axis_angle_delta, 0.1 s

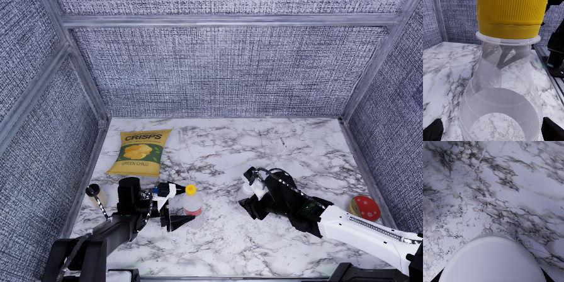R 264 -60 127, 55 52 -66, 68 -73 -1, 65. L 230 138 143, 18 -97 -13, -98 -18 1, 91. Camera -129 61 878, 64 0 -77, 0 -100 -1

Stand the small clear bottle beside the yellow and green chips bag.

right position: 2.6 3.3 1.1; rotation: -0.38 0.60 0.70 0.7; gripper: 5.8
left position: -0.4 0.7 0.0; rotation: 0.06 0.29 0.96 1.9; gripper: 9.2
